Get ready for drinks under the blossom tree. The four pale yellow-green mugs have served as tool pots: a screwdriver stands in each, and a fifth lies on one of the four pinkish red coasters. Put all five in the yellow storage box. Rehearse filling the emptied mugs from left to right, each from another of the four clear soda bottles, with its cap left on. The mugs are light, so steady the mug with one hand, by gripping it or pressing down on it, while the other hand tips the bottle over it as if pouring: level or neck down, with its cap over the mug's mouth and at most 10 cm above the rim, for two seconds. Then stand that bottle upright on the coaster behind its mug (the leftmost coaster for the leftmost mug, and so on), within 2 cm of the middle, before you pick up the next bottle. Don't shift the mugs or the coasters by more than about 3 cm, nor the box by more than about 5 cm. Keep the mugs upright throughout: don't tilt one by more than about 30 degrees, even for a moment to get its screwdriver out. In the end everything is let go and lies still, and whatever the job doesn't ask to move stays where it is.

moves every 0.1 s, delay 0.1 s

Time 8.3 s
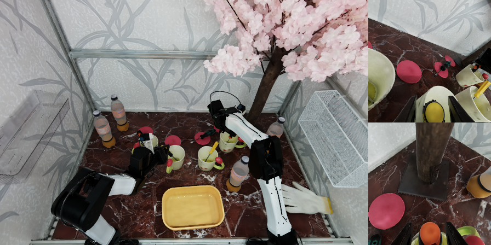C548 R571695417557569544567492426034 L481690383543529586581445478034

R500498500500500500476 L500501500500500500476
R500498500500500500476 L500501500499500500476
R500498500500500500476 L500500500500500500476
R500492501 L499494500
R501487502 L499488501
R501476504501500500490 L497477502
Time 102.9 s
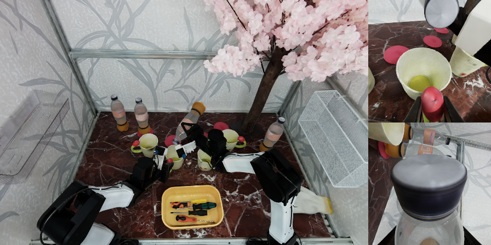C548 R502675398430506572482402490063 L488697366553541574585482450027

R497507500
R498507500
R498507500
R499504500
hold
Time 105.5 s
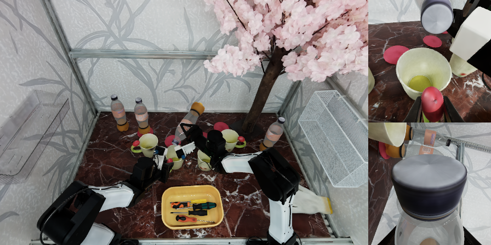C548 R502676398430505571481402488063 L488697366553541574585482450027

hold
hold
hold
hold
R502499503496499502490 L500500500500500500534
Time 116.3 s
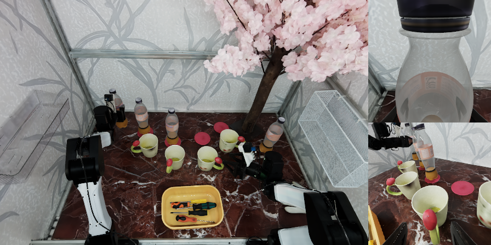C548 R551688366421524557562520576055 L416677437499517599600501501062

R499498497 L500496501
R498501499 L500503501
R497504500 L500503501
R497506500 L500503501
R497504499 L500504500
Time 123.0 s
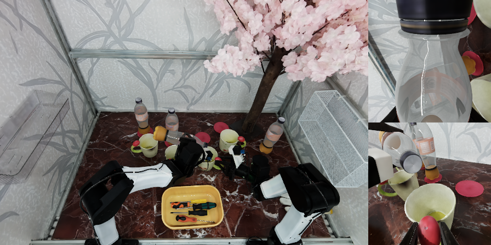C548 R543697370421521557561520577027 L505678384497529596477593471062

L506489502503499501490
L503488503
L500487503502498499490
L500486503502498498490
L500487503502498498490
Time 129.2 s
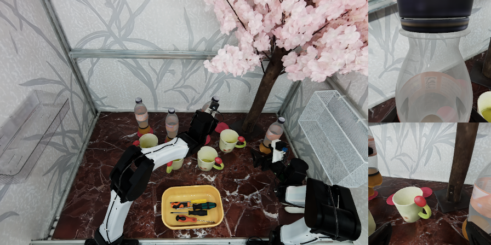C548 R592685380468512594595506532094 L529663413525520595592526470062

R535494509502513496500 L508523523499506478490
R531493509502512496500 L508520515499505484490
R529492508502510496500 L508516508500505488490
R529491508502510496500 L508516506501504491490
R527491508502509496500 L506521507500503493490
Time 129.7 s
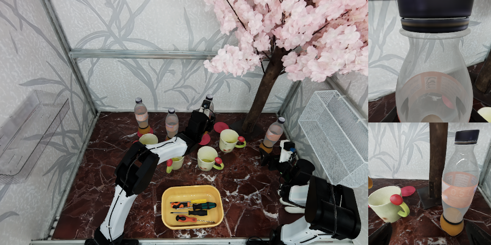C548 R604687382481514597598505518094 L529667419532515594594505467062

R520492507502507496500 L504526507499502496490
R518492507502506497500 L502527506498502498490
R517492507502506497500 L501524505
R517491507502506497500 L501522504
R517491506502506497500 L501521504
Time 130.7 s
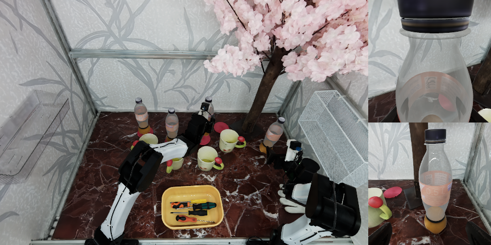C548 R612687383491516598600503509094 L531673421534514593594501465062

R508490505503503497500
R508489505503503497500
R507490504503502497500
R505493503502502498500
R502496501
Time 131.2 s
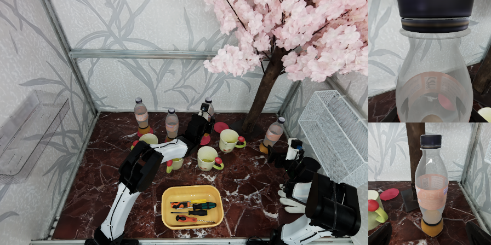C548 R614686384493515599600501507095 L531673421535514593594501465062

R500498500
R499498500
R499498500
R499498500
R499498500
hold
R499498500
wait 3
L500505500
L500511500
L500519501
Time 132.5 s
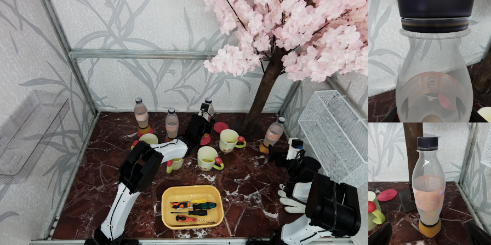C548 R615686384495514599600501505095 L531674421535514593594501465062

L501525502
L501527502
L501529502
L501523502
L501516503
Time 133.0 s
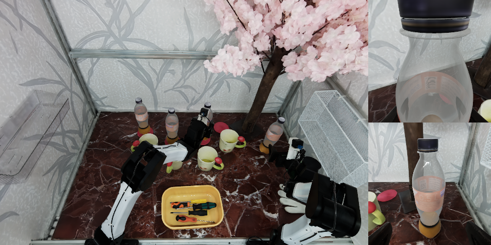C548 R615685384495514599600501505095 L530682421535515593594501465062

L501511503
L501510502
L501510502
L500511502
R500501508 L500510502
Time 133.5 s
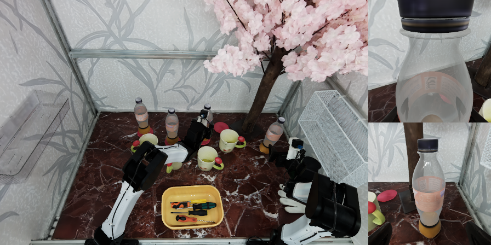C548 R615685384495514599600501505095 L530683421535514593594500465062

R500501516 L500510501
R499503530 L500510501
R499508540 L500510501
R498512541 L500509502500500501533
R499512538 L500506501500500501533
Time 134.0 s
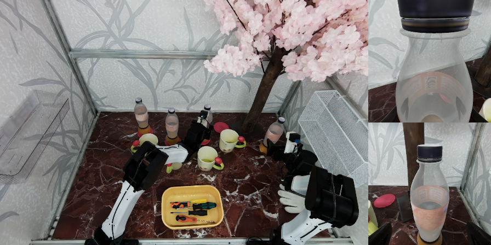C548 R614684393494512599600499507095 L531685421535514593594500465064

R500511530 L500502501500500500529
R500511524 L500502501
R500512517 L497499494
R500512514 L495495488
R499512509498500502500 L491488477
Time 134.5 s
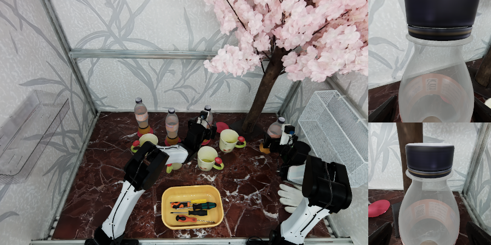C548 R614685403494512599600498506095 L530686421535514593594500465094

R500512506497500502500 L490471468
R499512504497500502500 L493451462502501496500
R499511503498500502500 L497442460502500494500
R499511503498500502500 L504448457499501494500
R499511503497500502500 L507461455495502495500
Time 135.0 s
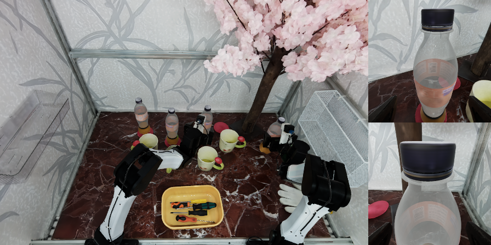C548 R614685404495512599600498506095 L526681409535516592593500464094

R499509503498500502484 L508474455490502496500
R499505502499500501484 L509480455487502497500
R499503501499500501460 L514488469482501500500
R499502500499500500460 L519493481479501502500
R500500500499500500460 L522501503479501505477
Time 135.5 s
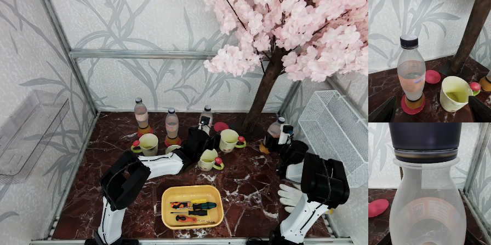C548 R613688405495513599600500506063 L532672395541524588591491460094

R500501500499500500460 L522509516480501507477
R499501500499500500460 L526526521481502511460
R499501500500500500460 L526539520480504515468
R500494500 L523539521483504515469
R500489500 L519530520486504514485
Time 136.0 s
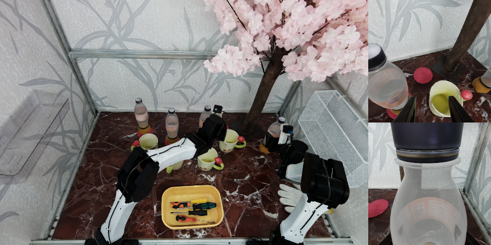C548 R613688405495513599600500505062 L545672404541540582591489460040

R500488500 L510520512490503511493
R499482499 L507518508492503509500
R499476498 L506517506494503509500
R499472499 L508514508496503507500
R500469499503499499490 L506514507496503507500
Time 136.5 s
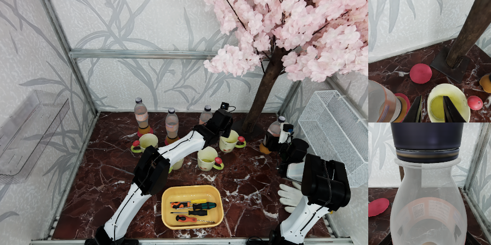C548 R613687405495517598600501505062 L552679412540550577590492458029

R500472500504499499490 L502511504496503506500
R500475499504500499490 L500509502497502506500
R501477499503500499490 L499508500497501505500
R501476499504500499490 L499508499498501504500
R500473499505500498490 L499510499498501504500
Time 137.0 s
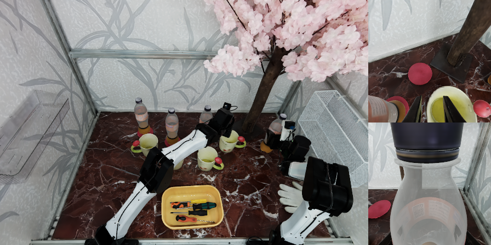C548 R613683405494518598600502505062 L553683414539554575590495456029

R501471499505500498490 L500511499498501504500
R501473499505500498490 L500511499498501504500
R501475500505500498490 L500508499498501503500
R501479499505500498490 L499503498498501503500
R501481499505500498490 L499497498
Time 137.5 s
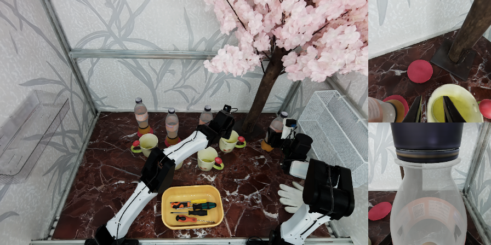C548 R613680405494518598600502505062 L554687414538556574590496456029

R501481499505500498490 L499496498
R501480499506500498490 L499498498
R501481499505500498490 L498501498
R501486500504500498490 L499502499
R501491501503500499490
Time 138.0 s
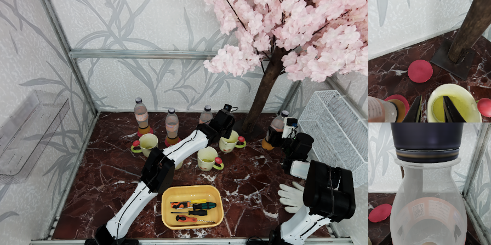C548 R613677405495516599600501505062 L554686414538557573589497455029

R501496501
hold
hold
hold
hold
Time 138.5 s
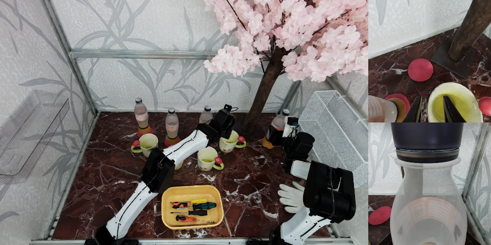C548 R613675405495514599600500505062 L553686414538557573589498455029

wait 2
R500502500
R500502500
R498502501500499496490 L500506501
R495502502501498491490 L500512501499500501500
R492502503502497484490 L500522501498500502500
R489502505503496479490 L500533501496500504500
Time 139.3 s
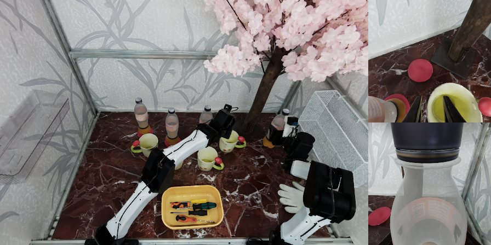C548 R613674406495513599600496506062 L554687414538557573589497455029

R486504506503495475490 L499534501496500504500
R486507506503496474490 L499529500496500503500
R487509507503496473490 L499518500498499502500
R487509507503496472490 L498510500
R487509506504497472490 L498507501
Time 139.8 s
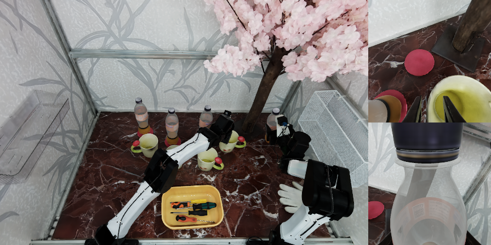C548 R608673407490508599594468512062 L554697414536562570589499455029

R487508506504497471490 L498505501
R487507506504497471490 L498506500
R488508506504497471490 L498506500
R488508507504497472490 L498506501
R488508507505497472490 L498506500
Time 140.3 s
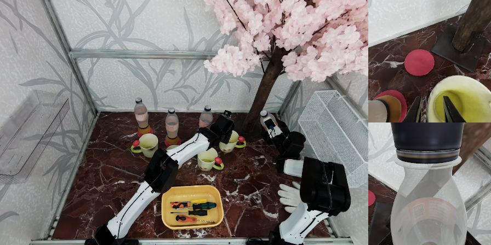C548 R603672409486504599578438513062 L554697414536562570589499455029

R487507508505497472490 L498506500499499501489
R486506507505497471490 L498505500499499501489
R486506507506497471490 L498503500499499501476
R486506507506497472490 L498501501500499501482
R487508507506497472490 L499501500500500501494
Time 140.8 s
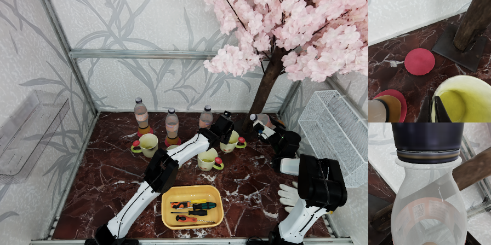C548 R598672411482500598553415510062 L554698414535562570590499455007

R486508507505497472490 L499501500500500501494
R485507507506497472490 L499501500499500501494
R485507506506496472490
R485509507506496472490
R486510506505497473490
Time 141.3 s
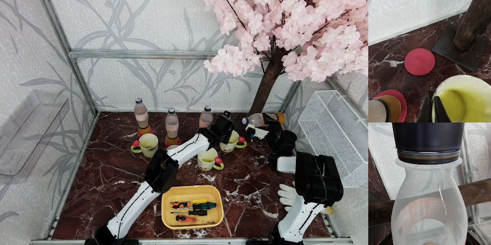C548 R594672413478497598522403502062 L554698414535562570590499455007

R488510505504497479490
R489510505503497481490
R490510506503497481490
R490511506503498483490
R489512505502498484490
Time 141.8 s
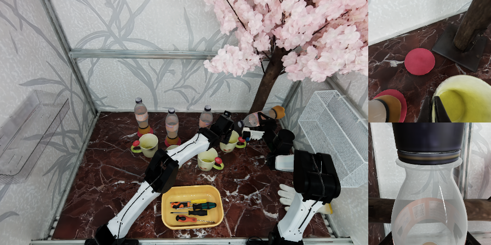C548 R591671415474495596498400494062 L554698414535563570590500456007

R490513505502497485490
R493512504501498489490
R495511503500499492490
R496511502499499496490
R496511502498499497490
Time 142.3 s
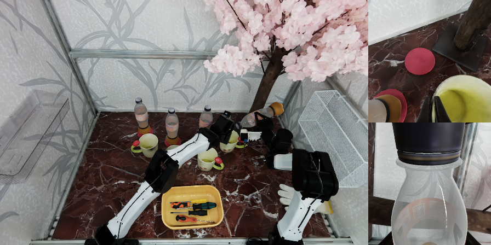C548 R589672416471495596484402490062 L553699414535563570590500456007

R496511502
R497512502
R497511501
R498508501
R499504500
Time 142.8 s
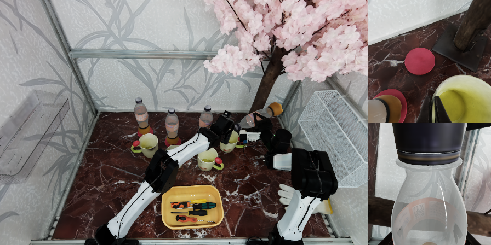C548 R588674416471496595482402490062 L553699414535563570590500456007

R500503500
R500503500
R500503500
R500503500
R500503500
R500502500
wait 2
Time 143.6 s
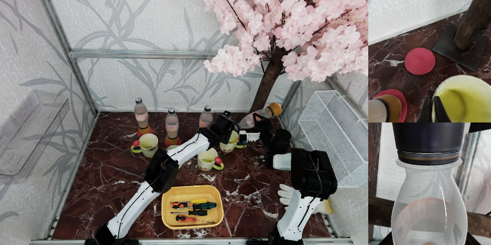C548 R588674416470497595482402491062 L553699414535563570590500456007

hold
hold
hold
hold
hold
hold
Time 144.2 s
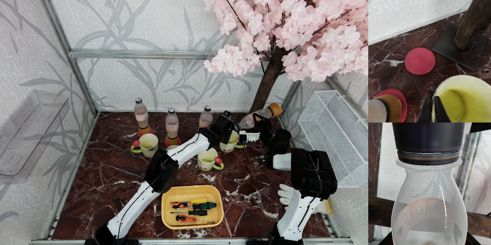C548 R588675416470497595482402491062 L553699414535563570590500456007

hold
hold
hold
hold
hold
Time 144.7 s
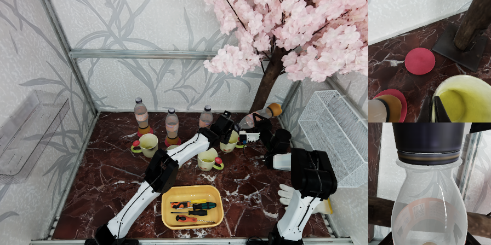C548 R588675416470497595482402491062 L553699414535563570590500456007

hold
hold
hold
hold
hold
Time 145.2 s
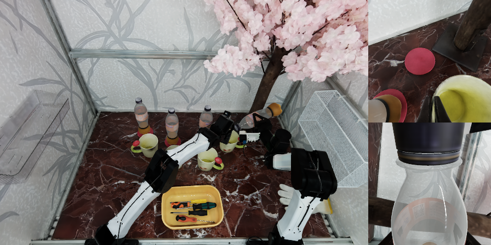C548 R588675416470497595482402491062 L553699414535563570590499456007

hold
hold
hold
hold
hold
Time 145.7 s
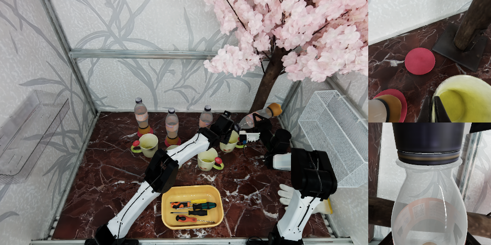C548 R588675416470497595482402491062 L553699414535563570590499456007

hold
hold
R504496496498501505490 L500500500500500500529
R508492492497502509490 L500500500500500500529
R512487487494502516490 L500500500501500500521
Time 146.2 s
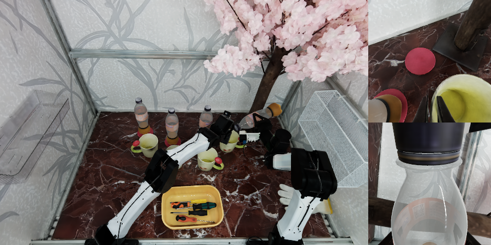C548 R588675416470498595484402492062 L553699414534563569590500456023

R516481483493503521490 L503497500
R518477482492503524490 L504489499502500497500
R518479484491502526490 L503480499503500496500
R515486487489500527490 L503466499505500495500
R511492489488499528490 L502452499506500493500
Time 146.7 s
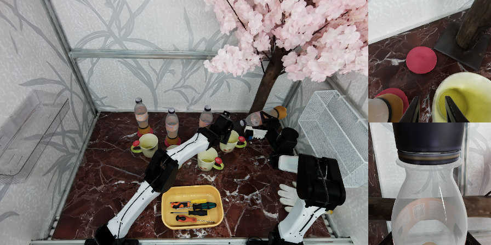C548 R592668412474498596507400500062 L553699414534564569590500456034

R507494491487498528490 L502439496508500492500
R505490493488498528490 L502425494510500490500
R503488495492498520490 L503429495509500491500
R502483497493498520490 L510433486511500492500
R501480498493498521490 L515442475511499494500
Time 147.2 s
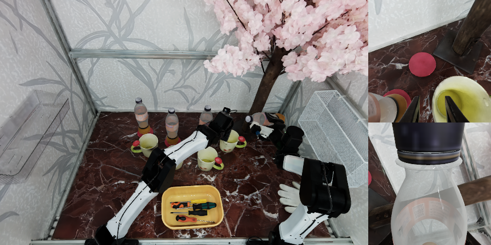C548 R594668410472506596536408516062 L552691414536561571590499456034

R498477498492497524490 L519450464511499496500
R495475497492497525490 L525451456511499496500
R491475497491497526490 L523451455512499496500
R487477496490498526490 L516451458513497495500
R482477496489498527490 L500455465512497494522
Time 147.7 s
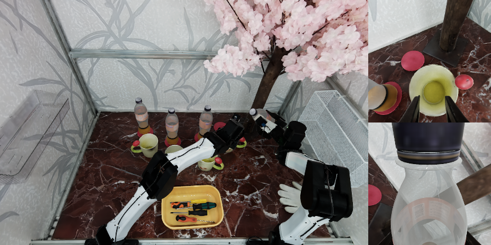C548 R593665411469510594559424527062 L559687399534558574589506454034

R475477496489497527490 L489456470511496493522
R471476499489496527490 L476458487509497490531
R470475501489496526490 L469458502507498487520
R469476507490496525490 L463460508507499484531
R468476512491495524490 L461463508507499484521
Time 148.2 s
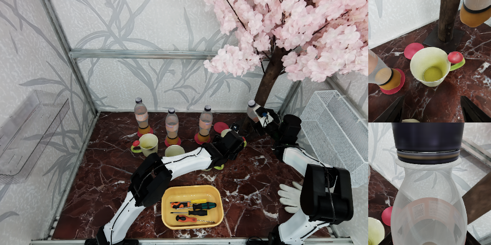C548 R582660411460513591577451541062 L552687389532557576589510455079

R470481521493493521490 L463464499509500482511
R473491528493492518490 L470461491511502481500
R476505533493491515490 L472460487513503479500
R476511533493491513490 L473456489514503477500
R478512532495490511490 L477455494514503478500
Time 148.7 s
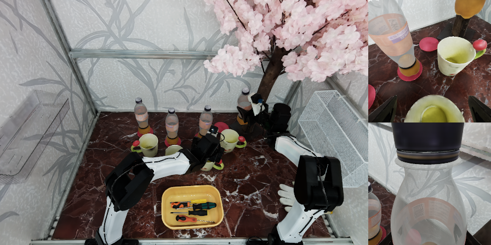C548 R570656421450510586581472551062 L533689386536552578590502457094

R479510531497490510490 L481455496514503479500
R481511530497491509490 L494457498512503483500
R482513528497492508490 L502460498510503486500
R483517526496492508490 L507462499509502489500
R485519522495493507490 L505467499508502491500
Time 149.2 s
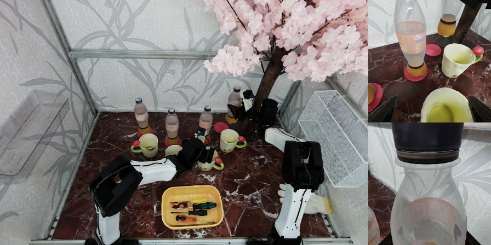C548 R563665434441512580578487561062 L526685385542542581590495456094

R489513515497495506490 L504470498506502492500
R492512511497496505490 L503471497506502493500
R493509509498496504490 L502475497505501494500
R493508509499496503490 L502482498504501495500
R494509508499497503490 L502494499
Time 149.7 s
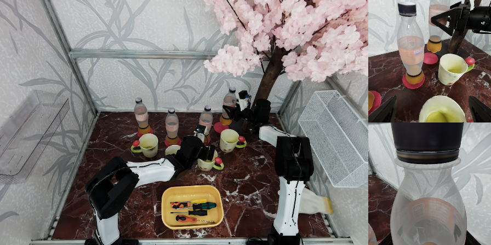C548 R559673440436514576576496565062 L526678385545534582589491455094

R495508506499497502490 L501503499
R496505504 L500506499
R497503503 L500505500
R497503503501498501490 L500504500
R497505503 L501504500
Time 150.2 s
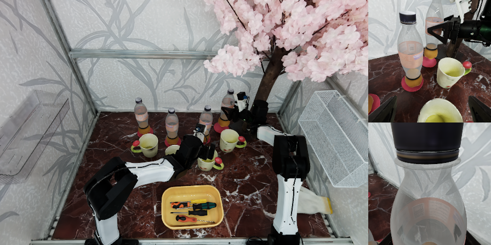C548 R558677441435515575575499566062 L527676385546532583588490454094

R497506504501498501490 L500504500
R497503503 L500503500
R497499502 L500503500
R498495502503499501490 L500504500
R498494502503499501490 L500503500
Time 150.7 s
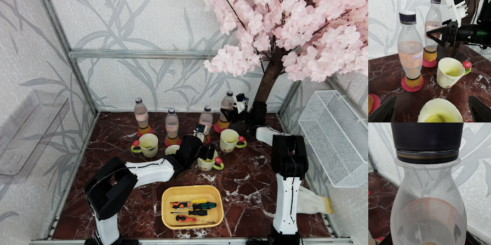C548 R558681442435516574575501566062 L527676385546532583588490454094

R498494502503499501490 L500503500
R498495501 L500503500
R498496501 L500503501
R499498501 L500503501
L500503500
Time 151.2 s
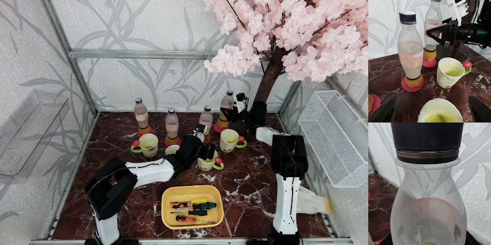C548 R557679442434514574575500566062 L527676385546532583588490454094

L500503500
L500503500
L500502500
hold
hold
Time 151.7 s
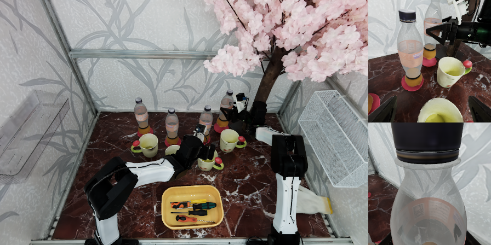C548 R557679442434513574574499567062 L527677385546533583588490454094

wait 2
R500506500
R500511500
R501516500
R500520499
R501519498
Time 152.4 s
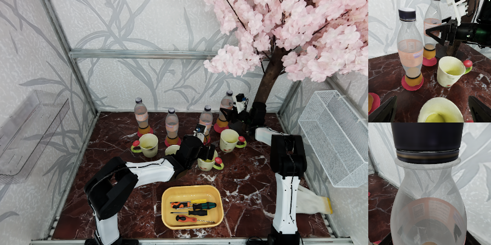C548 R557681443434513574574499567062 L526677385546533582588491454094

R501518498
R500516497
R500517496
R501515496
R501514496497500500490
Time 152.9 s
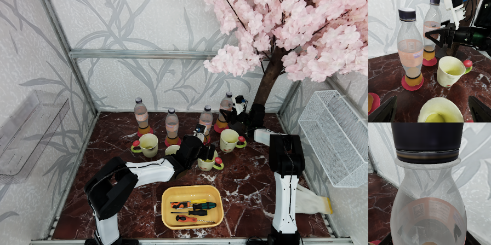C548 R557683443434512574574498567062 L526677385546533582588491454094

R501513496497500500490
R500513496497500500490
R501513496497500500490
R501513496497500500490
R500512496497500500534
R501508498498500500534
